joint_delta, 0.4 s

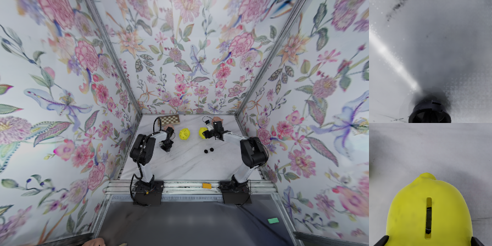R joints 15 101 59 -5 -10 -11, 429 -151 95, 60 35 -72, 50 -86 0, 75. L joints -20 106 62 -47 0 -76, 291 201 19, 0 0 -100, 84 -55 0, 1. Camera -133 55 885, 65 0 -76, 0 -100 0

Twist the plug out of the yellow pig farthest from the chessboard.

R500500500500500500463 L501499499496500501499
